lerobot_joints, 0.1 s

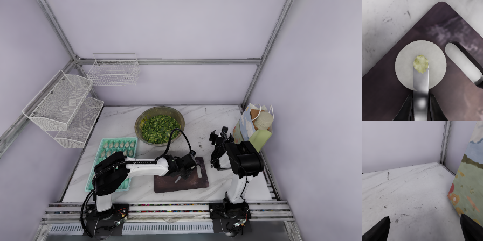R joints 6 105 24 68 25 4, 412 -328 83, 92 -33 -19, -33 -94 2, 93. L joints -67 112 73 -28 -13 -25, 203 -90 27, 34 -28 -90, -64 -77 0, 19. Camera -131 -60 876, 64 -1 -77, -1 -100 0
{"right_j1.pos": 5.7, "right_j2.pos": 105.0, "right_j3.pos": 24.5, "right_j4.pos": 68.3, "right_j5.pos": 25.3, "right_j6.pos": 4.0, "right_grip.pos": 100, "left_j1.pos": -66.8, "left_j2.pos": 111.9, "left_j3.pos": 72.7, "left_j4.pos": -27.6, "left_j5.pos": -12.7, "left_j6.pos": -24.5, "left_grip.pos": 20}

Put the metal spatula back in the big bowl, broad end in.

{"right_j1.pos": 5.7, "right_j2.pos": 105.0, "right_j3.pos": 24.5, "right_j4.pos": 68.3, "right_j5.pos": 25.3, "right_j6.pos": 4.0, "right_grip.pos": 100, "left_j1.pos": -67.0, "left_j2.pos": 110.3, "left_j3.pos": 75.0, "left_j4.pos": -32.9, "left_j5.pos": -12.1, "left_j6.pos": -25.0, "left_grip.pos": 16}
